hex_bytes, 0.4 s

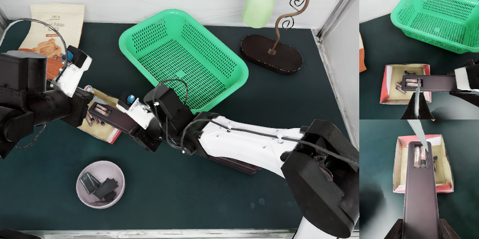R -80 649 315, -63 70 34, 48 1 88, 46. L -184 532 335, 35 69 63, 88 -1 -47, 4. Camera 728, 4 88 47, 100 -5 0

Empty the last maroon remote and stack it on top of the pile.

7FE7F0804800800800FC37FF7FE7FB800800800FFF
